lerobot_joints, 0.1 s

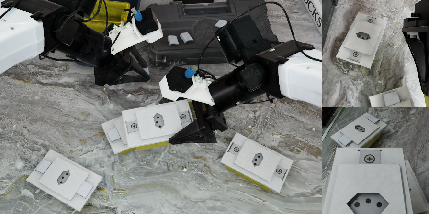R joints 29 93 61 -33 -53 -60, 243 -22 147, -16 82 -54, 98 19 0, 77. L joints -25 100 81 -41 39 44, 335 32 174, 8 -73 -68, -99 -15 4, 26. Camera -110 3 746, 54 -1 -84, -1 -100 1
{"right_j1.pos": 28.9, "right_j2.pos": 92.7, "right_j3.pos": 61.3, "right_j4.pos": -33.5, "right_j5.pos": -52.6, "right_j6.pos": -60.4, "right_grip.pos": 86, "left_j1.pos": -24.9, "left_j2.pos": 100.1, "left_j3.pos": 80.7, "left_j4.pos": -40.6, "left_j5.pos": 38.6, "left_j6.pos": 44.5, "left_grip.pos": 29}

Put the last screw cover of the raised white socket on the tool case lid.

{"right_j1.pos": 30.0, "right_j2.pos": 94.0, "right_j3.pos": 63.3, "right_j4.pos": -43.8, "right_j5.pos": -54.2, "right_j6.pos": -71.0, "right_grip.pos": 41, "left_j1.pos": -24.2, "left_j2.pos": 107.3, "left_j3.pos": 86.9, "left_j4.pos": -35.9, "left_j5.pos": 35.2, "left_j6.pos": 39.5, "left_grip.pos": 0}
